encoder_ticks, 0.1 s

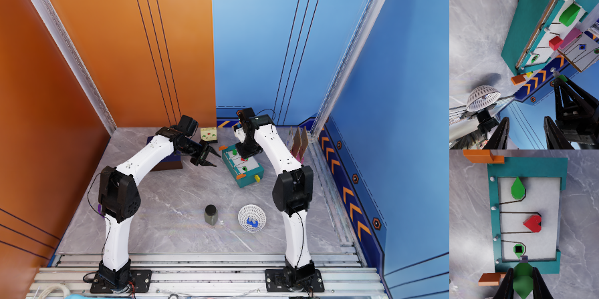R joints 19 124 125 -77 0 -8, 447 -155 164, 23 8 -97, 44 -90 4, 19. L joints -27 122 114 -52 43 -82, 402 -23 187, 1 -76 -65, 69 -46 55, 37. Camera -134 -58 879, 65 0 -76, 0 -100 0
2262,3464,3471,1173,2044,1952,19,1745,3438,3340,1451,2542,1112,37

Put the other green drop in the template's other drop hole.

2256,3479,3443,1166,2009,1955,6,1745,3439,3334,1451,2545,1114,38
